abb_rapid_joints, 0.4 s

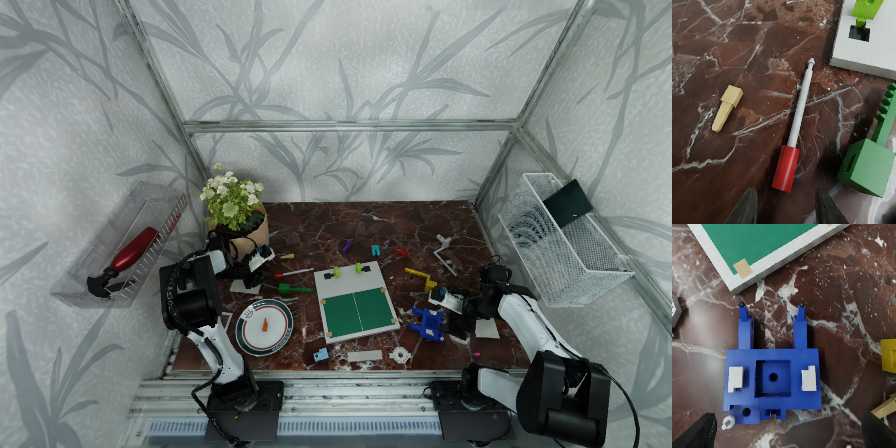R joints -13 67 37 -53 -28 -80, 203 -269 83, 21 44 -87, 93 -36 4, 91. L joints 18 109 61 -31 45 75, 369 294 53, 34 -66 -67, -88 -47 1, 37. Camera -125 54 902, 64 0 -77, 0 -100 -1
T_ROB_R: MoveAbsJ [-12.6,67.2,37.4,-52.8,-28.1,-80.5], vmax, fine, tool0;
T_ROB_R: g_MoveTo 90.9;
T_ROB_L: MoveAbsJ [18.0,109.2,61.5,-30.6,45.2,74.6], vmax, fine, tool0;
T_ROB_L: g_MoveTo 36.6;

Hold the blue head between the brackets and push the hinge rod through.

T_ROB_R: MoveAbsJ [-12.0,67.2,36.1,-53.6,-30.3,-79.7], vmax, fine, tool0;
T_ROB_R: g_MoveTo 91.6;
T_ROB_L: MoveAbsJ [17.9,109.2,61.3,-30.4,45.4,74.7], vmax, fine, tool0;
T_ROB_L: g_MoveTo 36.0;
